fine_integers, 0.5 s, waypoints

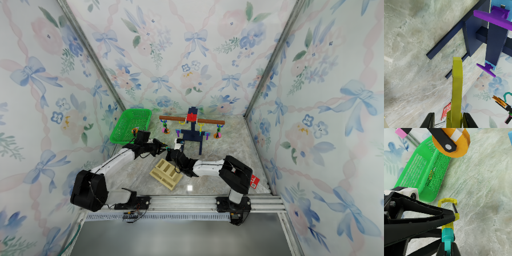R 284 97 165, 73 58 -35, 28 -73 -63, 4. L 311 130 149, 39 -64 -66, 63 -33 70, 29. Camera -121 -56 898, 63 0 -78, 0 -100 0
28368,9708,16479,-21133,631,-11146,448,31084,12971,14878,20542,10202,943,2863

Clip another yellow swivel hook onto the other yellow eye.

28269,9757,16418,-21158,583,-11141,0,31252,12883,15057,20525,10037,1048,0
